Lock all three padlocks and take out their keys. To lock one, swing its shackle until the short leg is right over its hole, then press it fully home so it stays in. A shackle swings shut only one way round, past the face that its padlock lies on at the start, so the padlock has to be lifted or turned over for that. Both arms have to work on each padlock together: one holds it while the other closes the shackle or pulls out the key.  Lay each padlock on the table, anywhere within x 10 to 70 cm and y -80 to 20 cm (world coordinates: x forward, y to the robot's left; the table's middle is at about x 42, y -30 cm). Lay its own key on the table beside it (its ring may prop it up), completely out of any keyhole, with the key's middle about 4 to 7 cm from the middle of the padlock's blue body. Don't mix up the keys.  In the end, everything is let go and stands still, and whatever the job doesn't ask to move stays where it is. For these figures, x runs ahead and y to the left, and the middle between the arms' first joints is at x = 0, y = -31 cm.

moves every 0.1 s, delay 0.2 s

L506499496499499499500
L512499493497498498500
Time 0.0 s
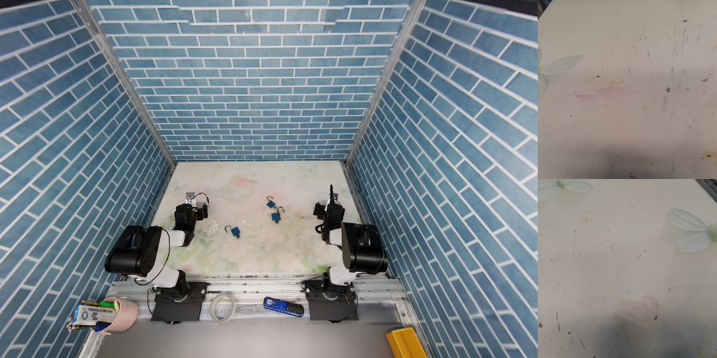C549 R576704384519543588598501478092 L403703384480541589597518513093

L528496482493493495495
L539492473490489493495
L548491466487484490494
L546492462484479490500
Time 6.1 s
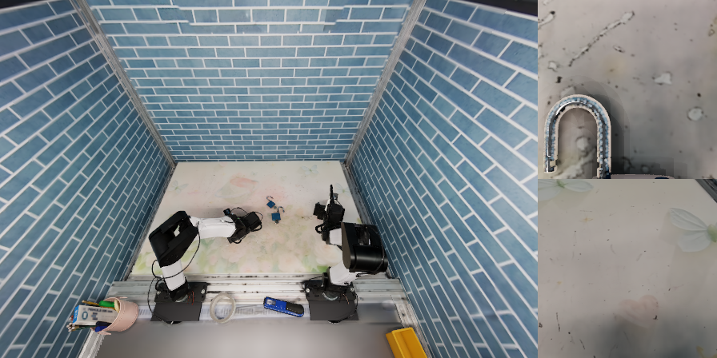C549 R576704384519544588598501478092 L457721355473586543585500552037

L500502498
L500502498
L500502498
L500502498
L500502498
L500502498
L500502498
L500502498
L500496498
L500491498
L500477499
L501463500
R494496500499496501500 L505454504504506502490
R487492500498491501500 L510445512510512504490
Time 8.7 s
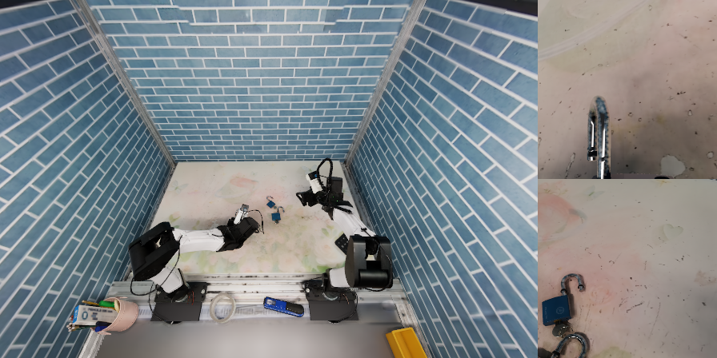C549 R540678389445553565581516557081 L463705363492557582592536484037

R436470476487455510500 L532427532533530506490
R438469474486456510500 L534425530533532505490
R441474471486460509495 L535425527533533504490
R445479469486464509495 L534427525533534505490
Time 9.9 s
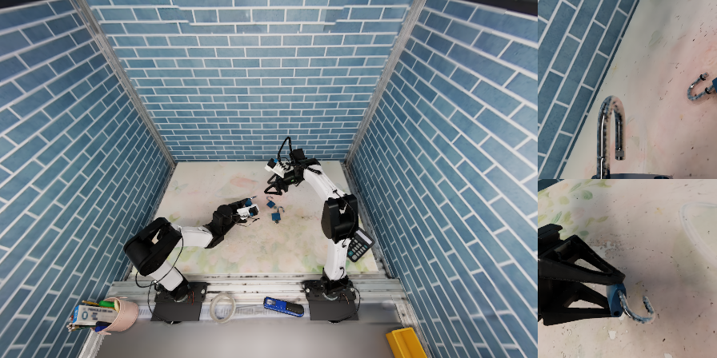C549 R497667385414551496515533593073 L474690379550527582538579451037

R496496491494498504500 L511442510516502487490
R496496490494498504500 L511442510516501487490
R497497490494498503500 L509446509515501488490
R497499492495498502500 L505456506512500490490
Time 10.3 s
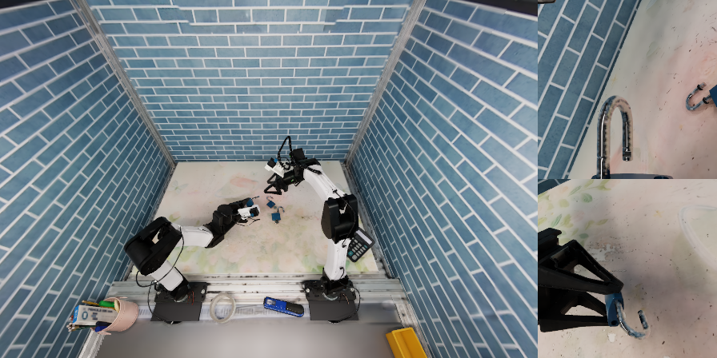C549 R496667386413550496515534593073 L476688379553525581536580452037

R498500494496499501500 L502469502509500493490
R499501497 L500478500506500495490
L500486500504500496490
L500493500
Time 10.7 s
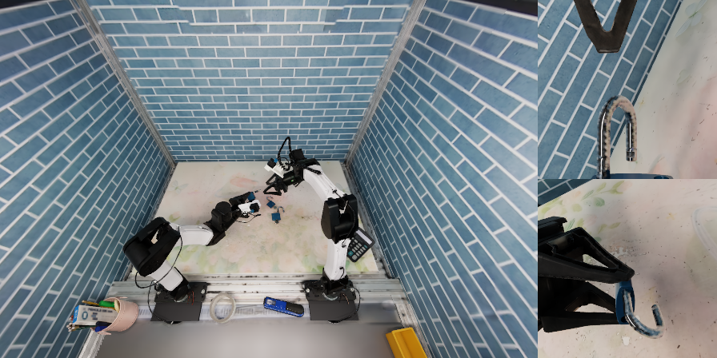C549 R496666383412547493513538592073 L478679381555513583542581459037

hold
L500502500
L500503500
L500503500
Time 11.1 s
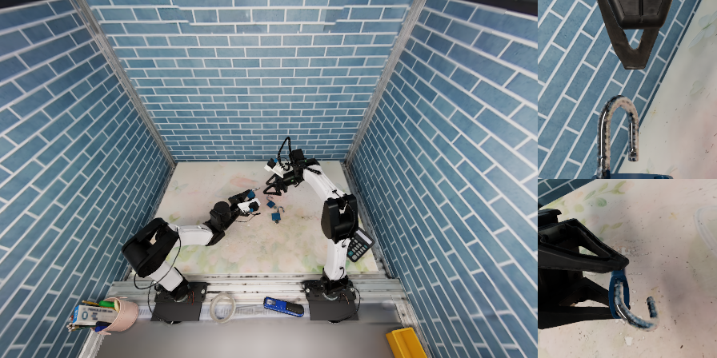C549 R495666383412547492513539591073 L478675381555509583544581462037

L500503500
L500503500
L500503500
L500503500
L500503500
L500503500
L500502500
L500502500
L500502500
R495502500 L500503500
R490505500502499500500 L500502500
R482509499 L500502500
R477510499503499500500 L500502500
R480509501503500500500 L500502500
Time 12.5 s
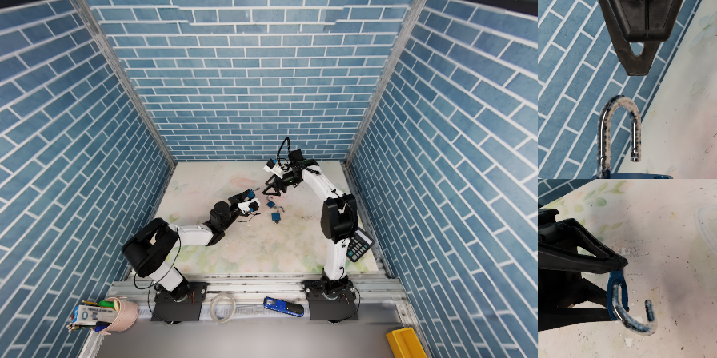C549 R494667383412547492512539591073 L478675381555509583545581462037

R486505504504501499500 L500502500
R494502507504502499500 L500502500
R498501507503502499500 L500502500
R499501505503501498500 L500502500
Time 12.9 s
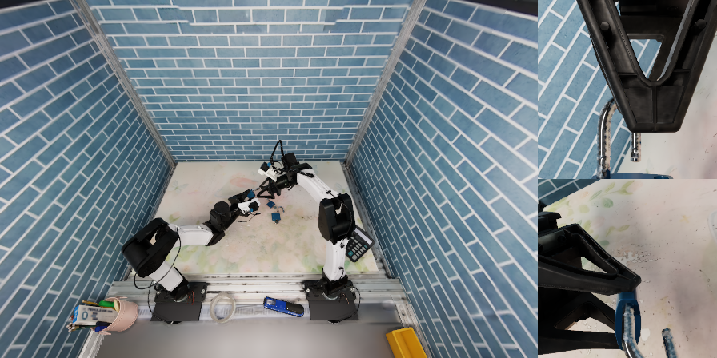C549 R488670381412546490510539592073 L478675381555509583545581462037

R500502503502501498500
R500502503502501498460
R500501503502501498460
R500501503502501498460
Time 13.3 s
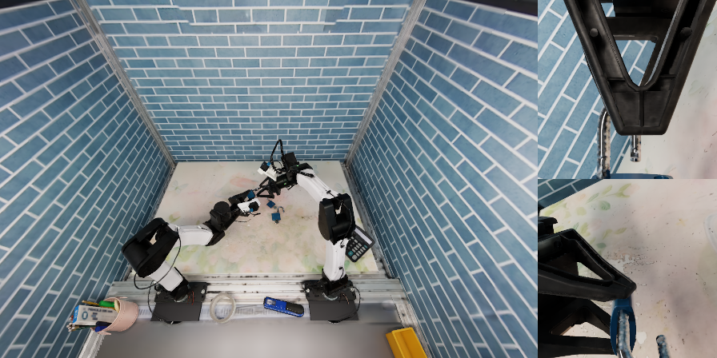C549 R488670382412546491510538592064 L478676381555509583544581462037

R499499501501500499467
R499498500501500500476
R500498503502500500495 L502500498
R501498503 L502500498
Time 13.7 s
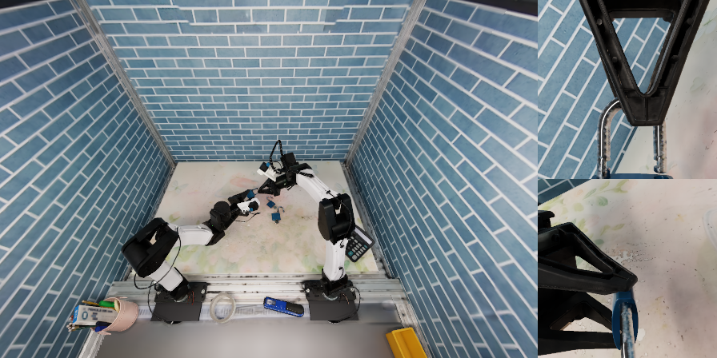C549 R488670382412547491511538592006 L478676382554509584545581462037

R501498503 L502500498
R501498503
R498499501 L506497497502503500490
R495500500501499501496 L510494496503505499490
R490502497500498501496 L518487493505508497490
R485504496500497502496 L526481489507512495490
R481505494499496503496 L533475486509515494490
R476506491498495503496 L540469483511519492490
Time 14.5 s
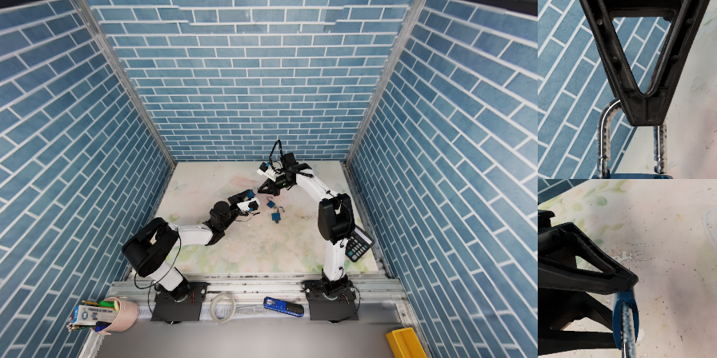C549 R487671382413548491512538592005 L478676382554509584545581462037

R476505489496496503496 L543466481512520492490
R474504488496496504496 L546461479512522491490
R475502486494496504496 L547459476513523491490
R474502485493496504496 L549457474513525490490
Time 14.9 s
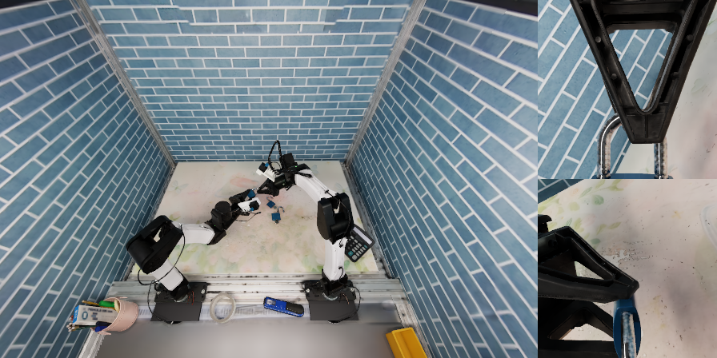C549 R487672383413548492514540591005 L478677383554508584546581463037

R474502484492496504496 L550456473514525490490
R473502483491495505496 L551454472514526490490
R473501482492494505496 L551454471514526490490
R473501481492494506496 L551453470514526491490
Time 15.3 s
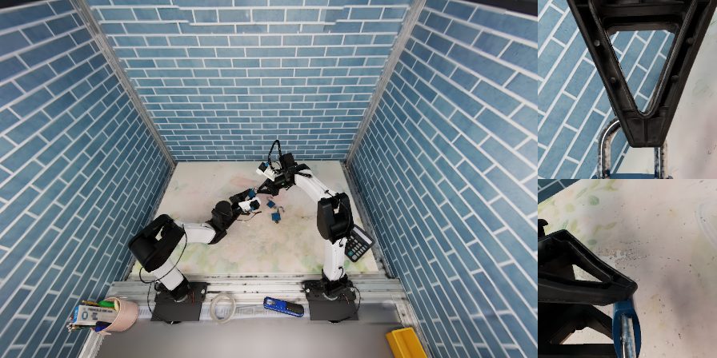C549 R487673384413549493516541590005 L479677384554508584546581463037

R472501481492494506496 L550453470514526491490
R472500481493494506496 L550452470514526491490
R473500481493494506496 L550453470514526491490
R473500481493493506496 L550453469514526491490
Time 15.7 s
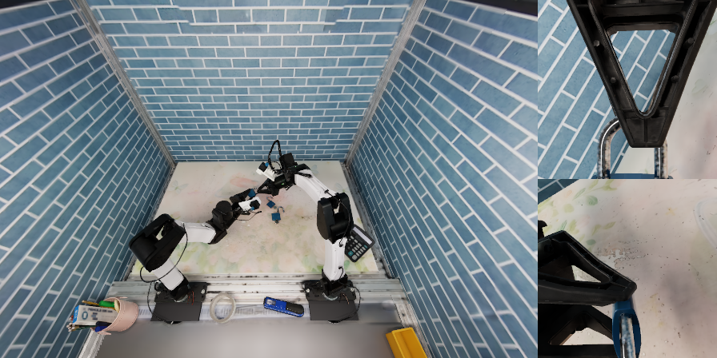C549 R487673384413549493517542589005 L479677384554508584546580463037

R473501480493493506496 L550453469514526491490
R473500480493493506496 L550453469514526491490
R479499484496494505496 L536463475511520494490
R486497488498495504496 L522474480507513497490
R492495492501496503496 L508485485503507500490
R498493496503497503496 L494495491499501503490
R498494496503498503496 L496496491500501502521
R498495496503498502496 L498496491501501502521
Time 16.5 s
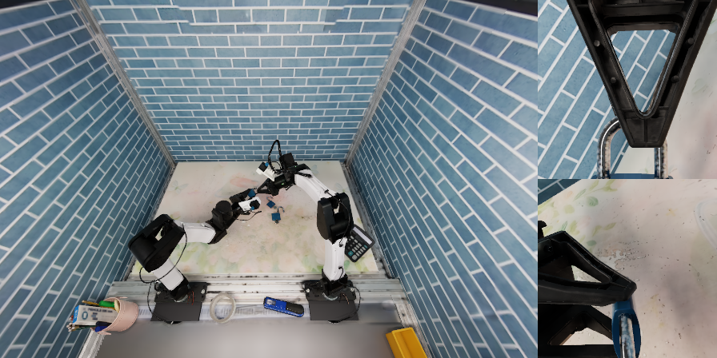C549 R486673384413549493516542589005 L478677384553509584546580462037

R499495497502499501496 L499497493501502501519
R499495496 L498501494
R499495495 L497504495
R499494495501498502496 L496504496
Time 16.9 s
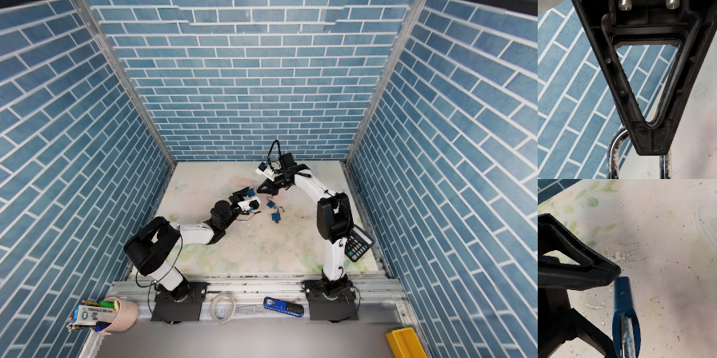C549 R486673384413549493516541590005 L479675383555508583546581462057

R499494495501498502496 L492506497
R499494495 L489509499
R499494495 L483513500
R499494495 L478514503
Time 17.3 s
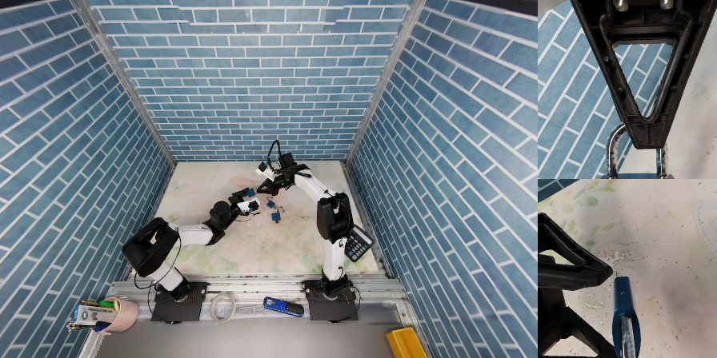C549 R486673384413549493516540590005 L478676381555509583545581462057

R499494495 L478511504
R499494496 L482509503
R499494496 L491505502
R499494497 L495504502
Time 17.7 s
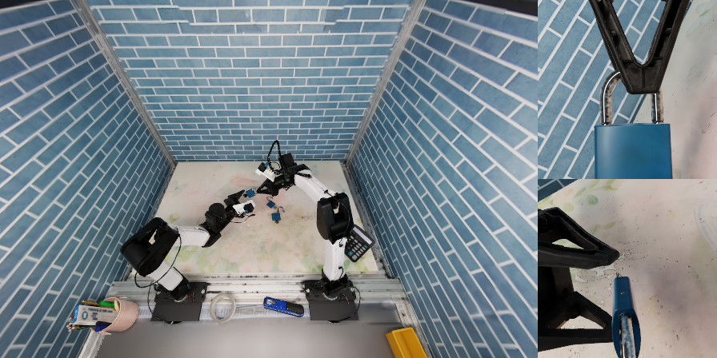C549 R486673383413549493515540590005 L472679381555510583544581461057

R499496498 L498504502
R500499500 L497506502
L496506503
L496507503
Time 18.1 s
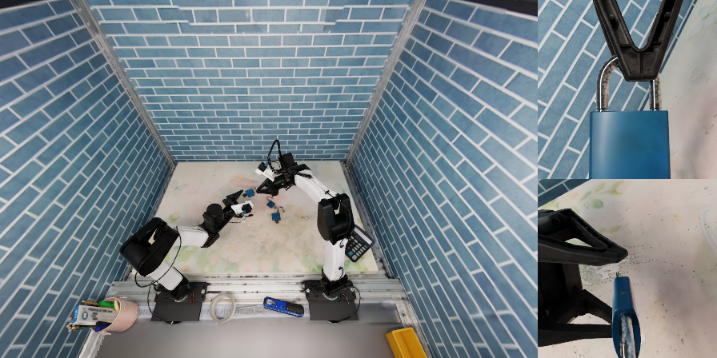C549 R486671383413548492514540591005 L471679381556508583544581462057

L497508502
L498507501
L499506501
L499503501
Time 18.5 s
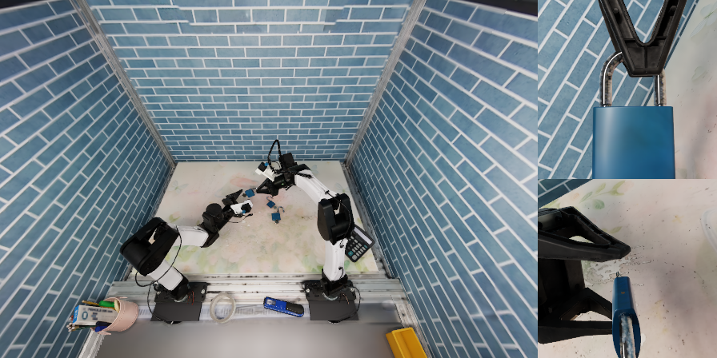C549 R486671383412548492514540591005 L471679382555508583545581462057

L500502501
hold
hold
hold
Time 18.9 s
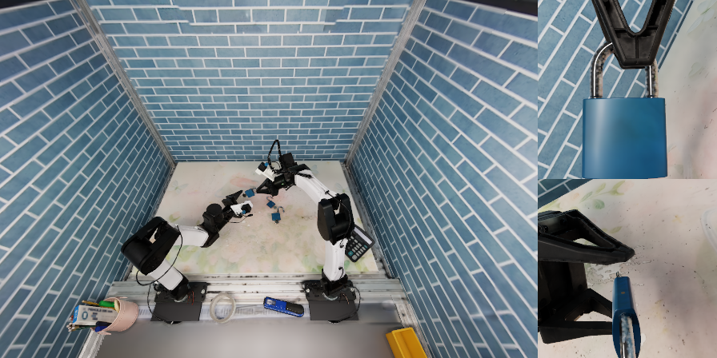C549 R486671382412548492514540591005 L470680382555509583544581462057

hold
hold
L500499502500500500489
L500499505500500500489
L500499504500500500476
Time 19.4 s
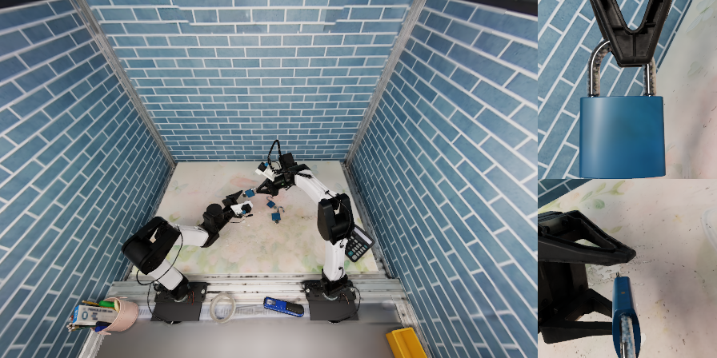C549 R486671382412548492514540591005 L470681382555509583544581461055

L500498504501500500482
L502496503501500500491
L502496502
L502496502
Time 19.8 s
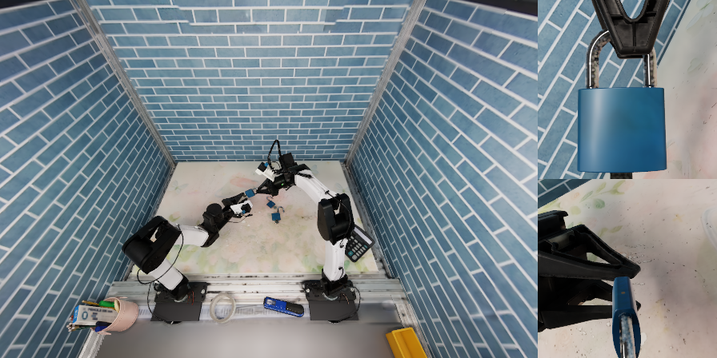C549 R486671382413548492514540591005 L470682382555510583544581461029

L502496502
L504495502
L506494502
L505496502
L503499501
L502502500499500500486
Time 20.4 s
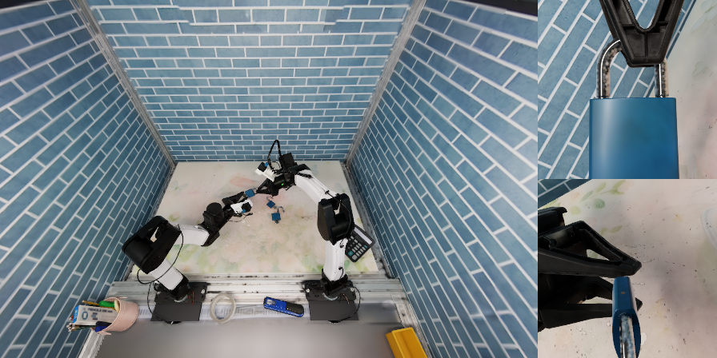C549 R486671382413548492514540591005 L470680383555508583544581463029

L502502499499500500486
L502502499499500500492
L502501499
L502501499
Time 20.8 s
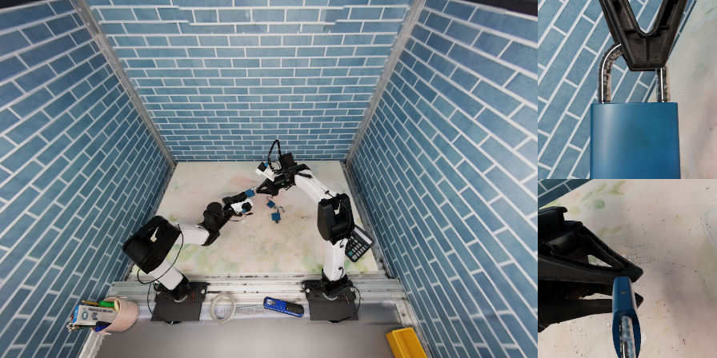C549 R486671382412548492514540591005 L470680383555508583544581462019

L502501499
L498504499499500500506
L493506500498499501500
L486511500497498501500
L479516500497497502500
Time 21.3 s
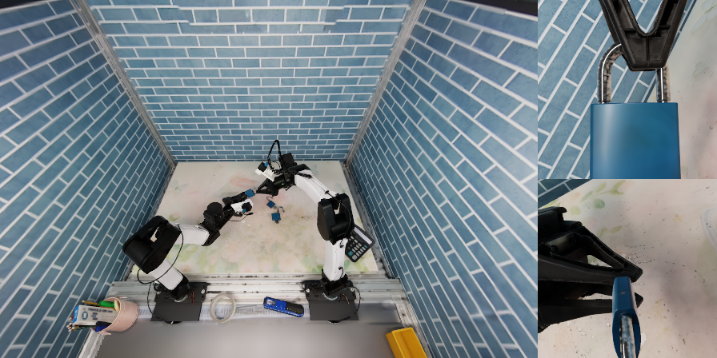C549 R486671382412548492514540591005 L470680383555509583544581462019

L473521499496496502500
L468525499495495503500
R501498500 L467525501495494504500
R501497499 L471523501495495503500
R501497498 L479518500496496503500
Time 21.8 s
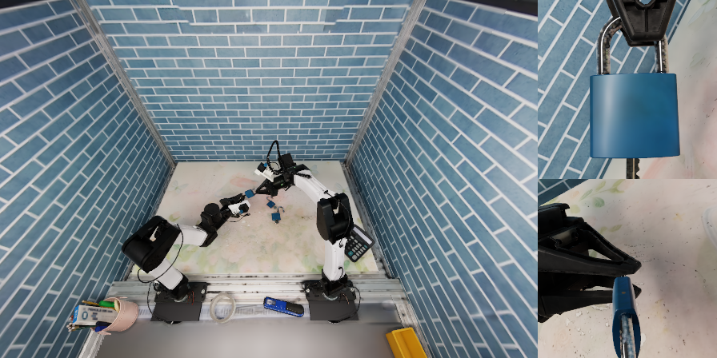C549 R485672383413548492514540591005 L466683383554511584544581461019

R501497498 L489512497497498502500
R501497498 L493508496
R501497498 L494508497
R500497498 L494508496
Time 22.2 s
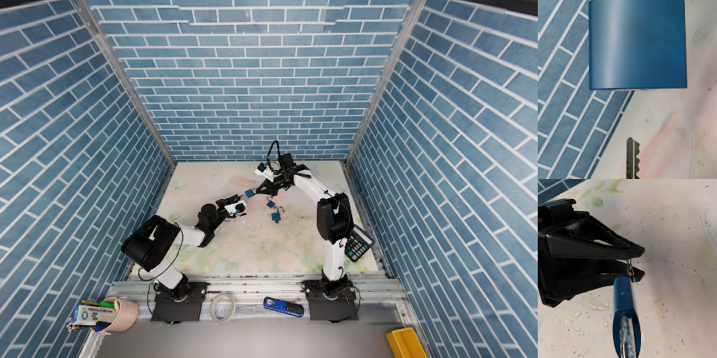C549 R485672383413548492514540591005 L461686384550514585544581461019

R500497498 L494508496
R500497498 L495506497
R500497499 L496502499
R500497499 L497499500
R500497499 L498499500
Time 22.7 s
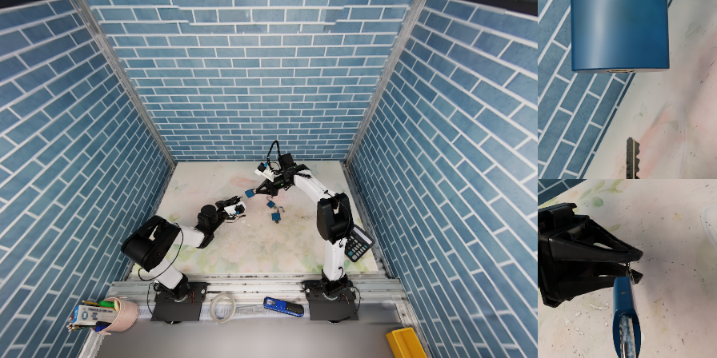C549 R485672383413548492514540591005 L460688383550516585544580460019

R500497499
R500497499 L500498500
R500498500 L500498500
L500498500
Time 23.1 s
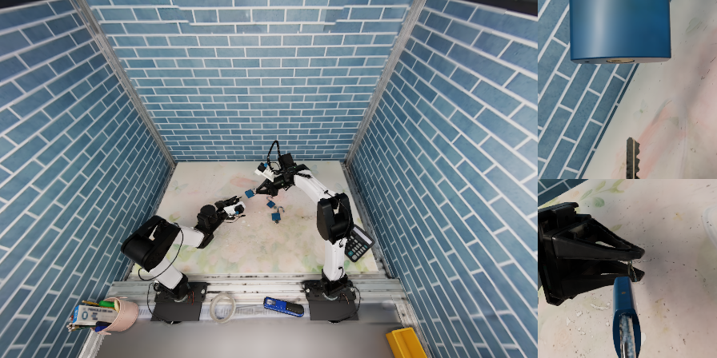C549 R485672382413548492514540590005 L459688383549516586544580460019

L500498500
L500498500
L501498500
L501498500
L501498500
L501498500
L501498500
L501498500
L500498500
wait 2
R499504497497503501496 L500502498497502501500
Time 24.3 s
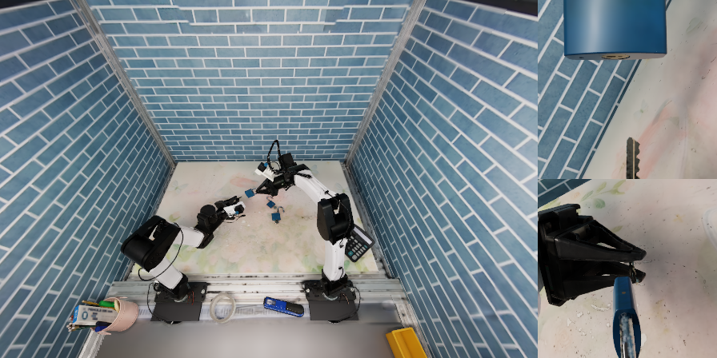C549 R485671382413548492513540591005 L459688383549516586544580460019

R499507494494505501496 L500505495494504503500
R497517486486512502496 L499512489485509507500
R495523481480517502496 L499520485477513510500
R493528479475522503496 L499528481470517513500
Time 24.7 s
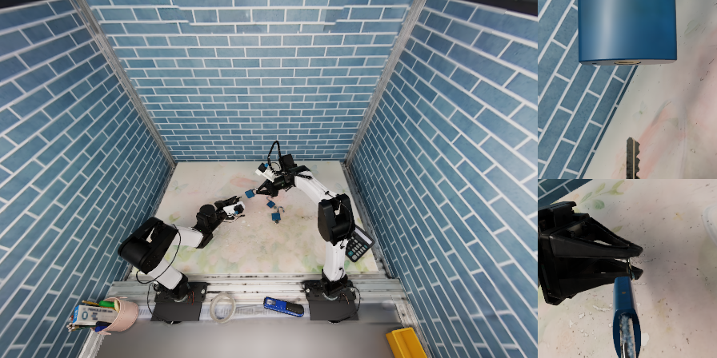C549 R486672381412547493516544589005 L459688382551518584542580458019

R489527482474524503496 L502534478466519514500
R489528486474527503496 L502542472462521516500
R490528490474529502496 L501546466459522517500
R491528491474531502496 L499544462458522516500
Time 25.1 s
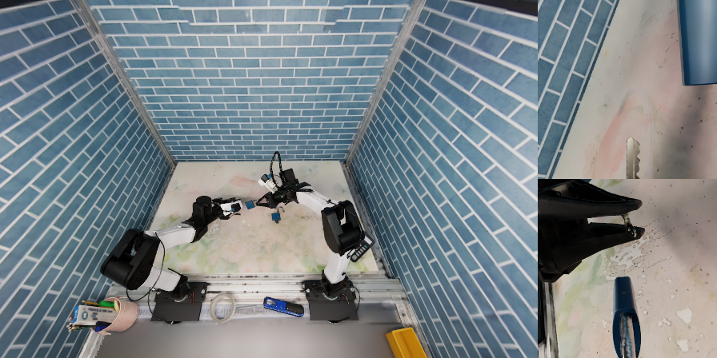C549 R486682370411544496530567568005 L458689380558539572528573437019

R491527492475531502496 L497544460458522516500
R491526493475532502496 L495547456456522516500
R492525494476533502496 L494546453456522516500
R493525495477532502496 L494541452457521515500
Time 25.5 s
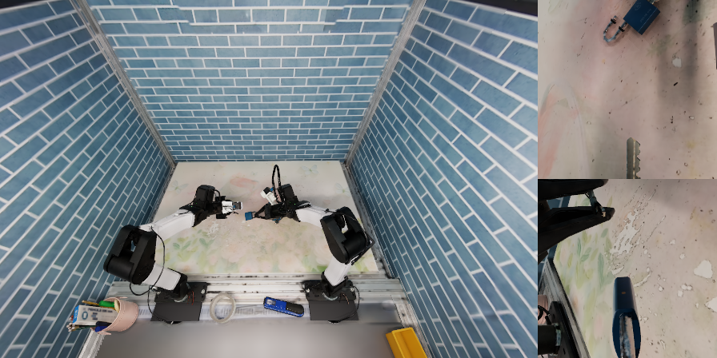C549 R484693361411545503544583534005 L458696375560567544505552415019

R494525496479532503496 L494537452459520514500
R495526503486527503496 L495537455466516511500
R497528508492522503496 L497538459472512508500
R498528514498516502496 L500536465479508504500
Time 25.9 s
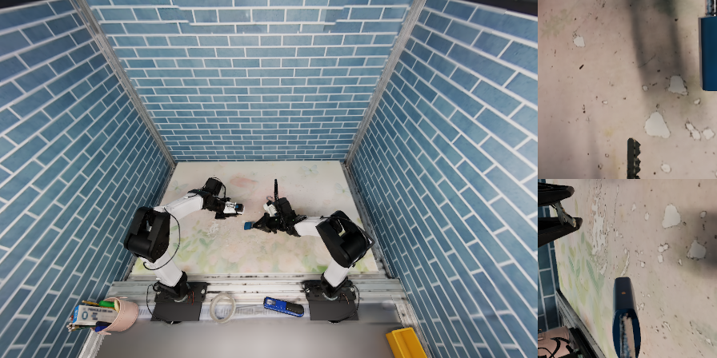C549 R482703353413549510549587497005 L457707369553584509483521404019

R500530514501512501496 L503532474485505502500
R500524512504509500496 L504525480489504500500
R500519510506507500496 L504523482491503500500
R500513509507505500496 L502521482491503500500
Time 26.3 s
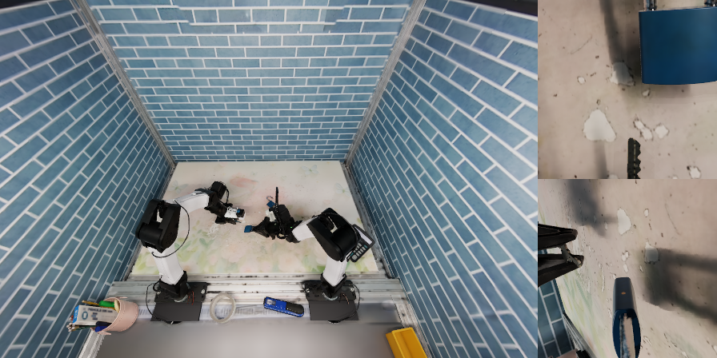C549 R482711353415550516547587483005 L456716364548587495477507403019

R501511508506505500496 L502519482491502500500
R501510507506505500496 L502515482490502500500
R502510506505505499496 L501513481490502500500
R503510505505505498496 L501512481490502500500
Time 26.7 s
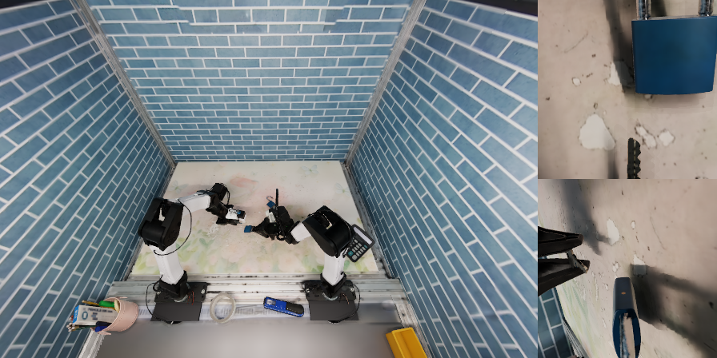C549 R481714354414548517546587483005 L456718365549587495476507403019

R503510505504504498496 L501511481490502500500
R503509505504504498496 L501511480490502500500
R503509505504504498496 L501509481490502500500
R502508504504504498496 L501505485493501500500
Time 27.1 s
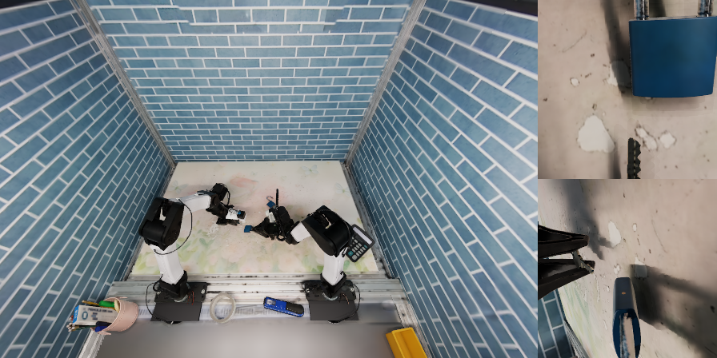C549 R481714354414548518545588484005 L456720364549587494476506403019

R503507504503504498496 L500502491496501500500
R503507503502503498496 L499502494
R504507502500502498496 L499502497
R503506500 L499502498
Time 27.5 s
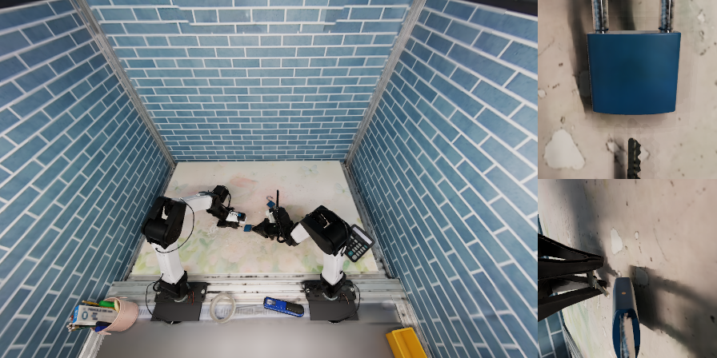C549 R481714355414546521544589486005 L457721361549586488475501403019

R503506499498501498496
R503506499498501498496
R503506498498500498496
R503506498498500498496
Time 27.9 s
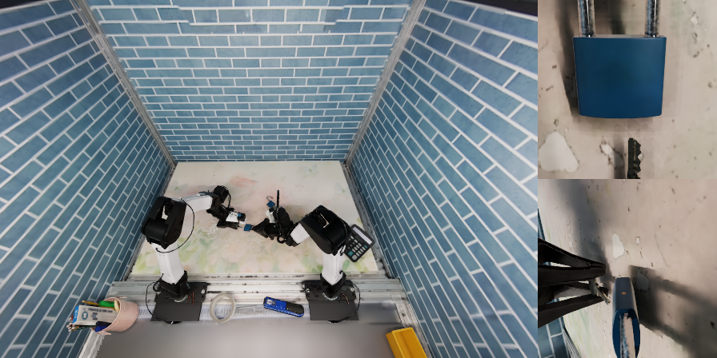C549 R481714355414546523544589487005 L457721360549586487474500403019

R503506498498500498496
R503506498
R502506498
R502506497
R502505497
R502505498
R502505498
R502505497
R502505497
R502505497
R502505497498500498535 L499501500500500501516
R502505497498500498535 L499501500500500501516
R499498500500500501523 L498501500500500501510
R498495503 L498501501
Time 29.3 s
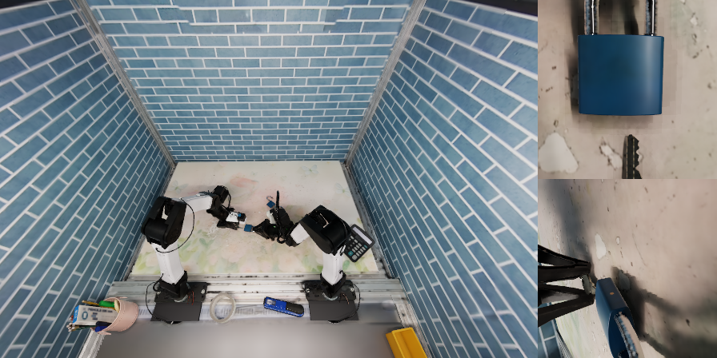C549 R482716355415548522546587485027 L457721360550586487474500403029

R499497502 L498501501
R499497502 L498501500
R502497501 L496497501
R505497500 L493492502
R514496497 L487481504
R522496494 L483469505500499501500
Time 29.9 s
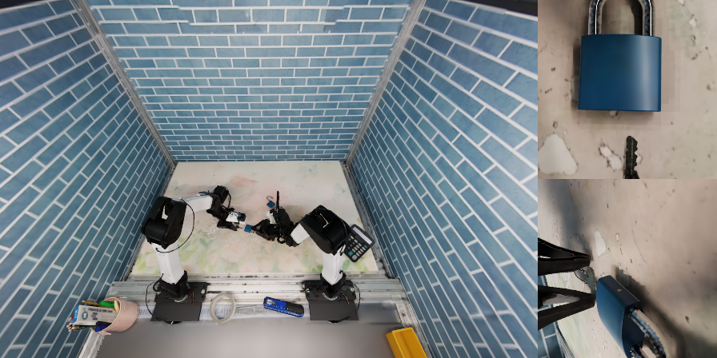C549 R482716354415548522546588485038 L457721360550586487474500403034

R528486492 L484452514497495496507
R527475492 L491436524497491491507
R523458493502499500500 L502421533494485483515
R517441496504497502500 L512414532489481476512
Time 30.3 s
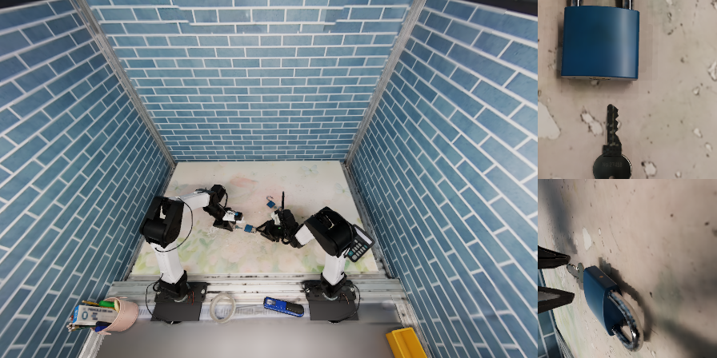C549 R489716353417550523547586483038 L452717360547586482476494403039

R510436503510495499505 L517411530483477471517
R507441508513493494505 L520413528479475469512
R505456514516492484510 L521417526476474469517
R508467518518493477508 L520417526476474469511
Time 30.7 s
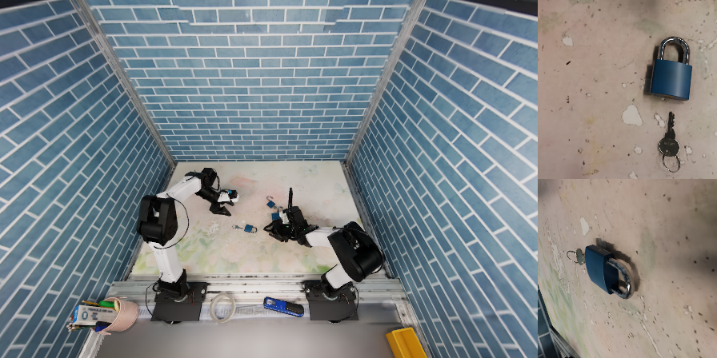C549 R498707350421558522554582479042 L453695373564576487491491401060

R511474520521493472511 L517427521480478473509
R512475520522493469507 L513438517484483477500
R512473523524493469511 L509456510489489483500
R512472526524494469507 L506468508494493487500
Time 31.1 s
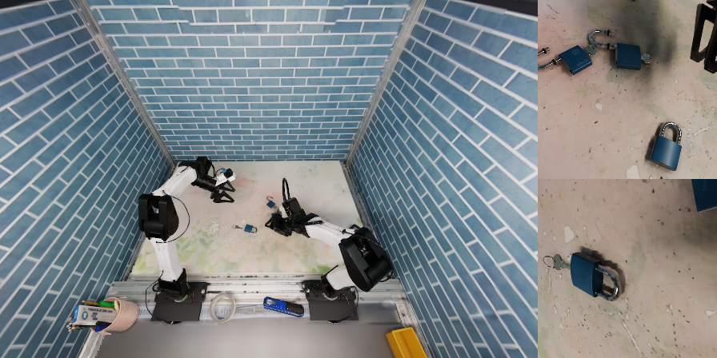C549 R502703353439576523576565490055 L458678380581558491509472404076

R513474529524494468511 L503475506498495490500
R513476530523495468507 L502477506500497491500
R511478531523496471509 L501478506502497492500
R509480533523497474506 L501479506502498492500
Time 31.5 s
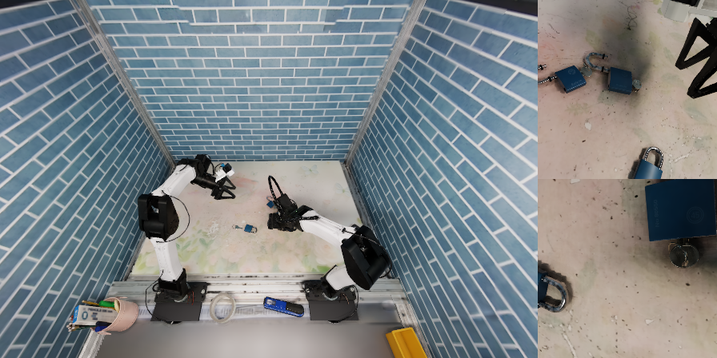C549 R508701355468590530594532505069 L459674380585552491513464408077

R503491534520498483500 L501480506503498494500
R496499536517499492500 L502483504503499495500
R490499535515500500500 L502489501502500497500
R484497533514500506500 L501494500
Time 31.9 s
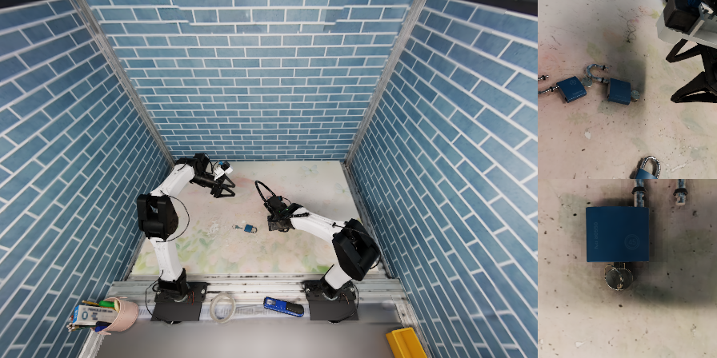C549 R514704358496593537599499514076 L459670382587548493513462408077

R482489528514500509500 L500496500
R482484525513501510500 L499497500
R482481524512501511500
R483480522511501511500
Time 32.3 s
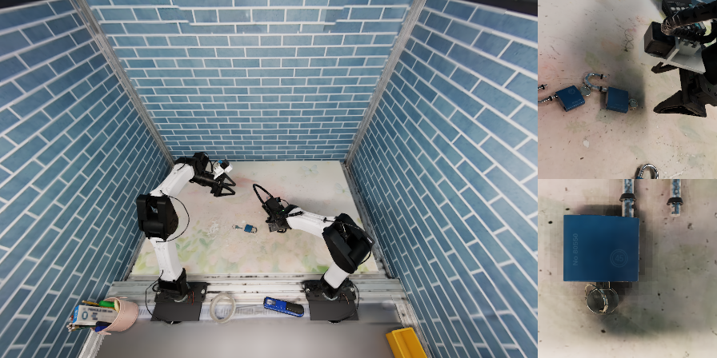C549 R515709361501592539598493516076 L460669382589546493513462408077

R483481521511501510500
R483481520511501510500
R484482519510501510500
R486483516509501508500
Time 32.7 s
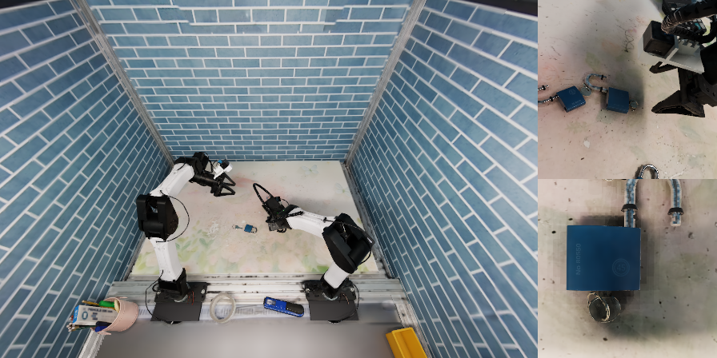C549 R514709362499591541599494516076 L460669382589546493513462408077

R489485513507501507500
R492487510505501505500
R494490507504501504500
R496493504502501503500
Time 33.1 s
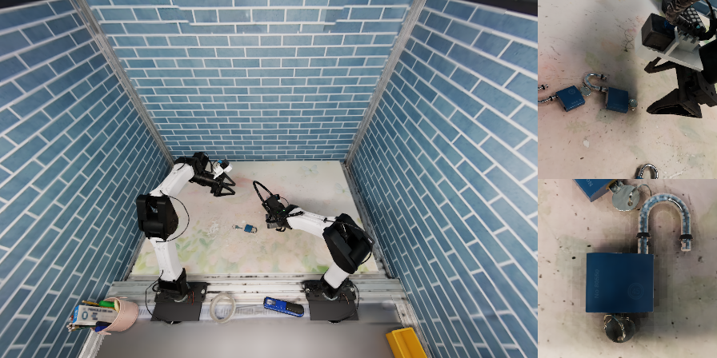C549 R511707365495589546599498515076 L460669382589546493513463408077

R498495503
R499497502
R499498501
hold
